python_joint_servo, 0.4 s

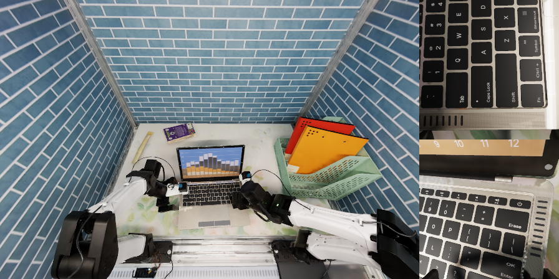R joints 55 71 32 -14 12 41, 208 -81 84, 52 35 -78, 23 -94 -26, 78. L joints -3 77 39 -48 33 82, 201 204 71, 2 -53 -85, -100 -5 0, 90. Camera -55 60 800, 64 -1 -77, -1 -100 1
right.servo_j([0.955, 1.236, 0.554, -0.251, 0.212, 0.713])
right.gripper.move(0.078)
left.servo_j([-0.059, 1.345, 0.684, -0.836, 0.567, 1.436])
left.gripper.move(0.090)

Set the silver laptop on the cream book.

right.servo_j([0.938, 1.239, 0.540, -0.243, 0.226, 0.717])
right.gripper.move(0.077)
left.servo_j([-0.032, 1.326, 0.684, -0.883, 0.623, 1.489])
